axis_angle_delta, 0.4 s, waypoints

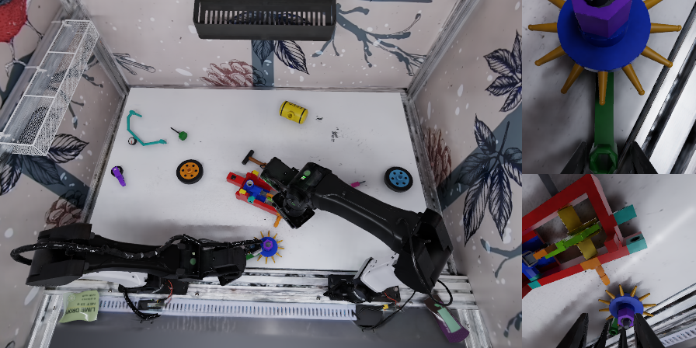R 172 -78 121, 5 11 -99, -75 -65 -11, 40. L 59 58 17, 22 -40 -89, -89 -45 -2, 36. Camera -100 -22 908, 45 3 -89, 4 -100 -1

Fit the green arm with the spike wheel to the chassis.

right position: 0.0 0.0 0.0; gripper: 4.0
left position: 0.2 0.0 -0.1; rotation: -0.54 -0.60 0.59 0.7; gripper: 3.4
